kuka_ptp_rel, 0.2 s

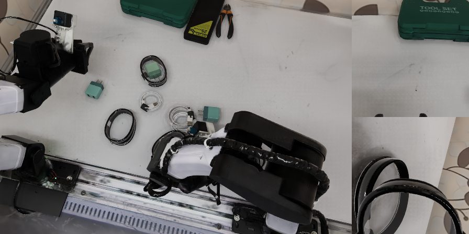R joints 77 109 49 -78 45 57, 141 -195 60, 59 -66 -47, 30 -36 88, 71. L joints -5 66 19 22 0 0, 339 274 120, 90 -8 -42, -8 -100 1, 27. Camera -85 -81 698, 42 10 -90, 22 -98 0

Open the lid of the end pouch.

R: PTP_REL {A1 0.03, A2 -0.23, A3 0.00, A4 -0.04, A5 -0.05, A6 -0.12}
R: GRIP(64.9)
L: GRIP(28.0)
